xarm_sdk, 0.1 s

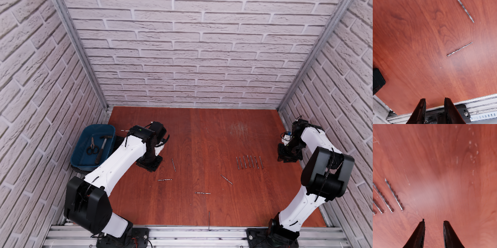R 327 -432 76, -1 1 -100, -27 -96 0, 22. L 244 214 152, 3 9 -100, -44 -89 -9, 23. Camera -106 74 887, 63 -2 -78, 0 -100 3
right.set_servo_cartesian([326.7, -431.7, 76.0, -179.8, 0.9, -15.8])
right.set_gripper_position(211)
left.set_servo_cartesian([243.7, 214.3, 151.8, -174.6, 0.5, -26.4])
left.set_gripper_position(220)

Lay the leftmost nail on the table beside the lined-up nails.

right.set_servo_cartesian([326.5, -431.6, 76.0, -179.7, 0.9, -15.8])
right.set_gripper_position(209)
left.set_servo_cartesian([246.1, 191.3, 133.3, -176.5, 0.8, -40.4])
left.set_gripper_position(210)
